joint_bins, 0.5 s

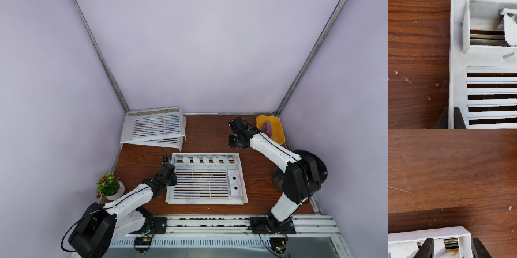R joints 24 99 79 -45 14 26, 389 -171 137, 44 -5 -89, -9 -100 1, 41. L joints -31 62 21 -14 -13 -28, 239 204 40, 58 -9 -81, -2 -99 10, 5. Camera -112 53 891, 63 2 -78, 0 -100 -2

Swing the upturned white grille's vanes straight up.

153 153 155 104 120 149 115 128 128 128 128 128 128 0
